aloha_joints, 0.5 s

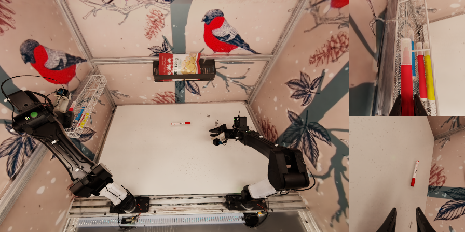R joints 2 88 49 -9 -47 -110, 358 -168 132, 41 75 -52, 54 26 80, 28. L joints 47 94 127 -80 19 48, 290 538 404, 67 27 -69, 1 -93 -36, 14. Camera -116 63 881, 64 0 -77, -2 -100 -1
[0.827, 1.638, 2.224, -1.389, 0.324, 0.833, 0.15, 0.035, 1.537, 0.849, -0.159, -0.820, -1.924, 0.30]

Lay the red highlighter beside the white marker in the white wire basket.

[0.850, 1.715, 2.299, -1.431, 0.266, 0.871, 0.00, 0.035, 1.537, 0.849, -0.159, -0.820, -1.924, 0.30]
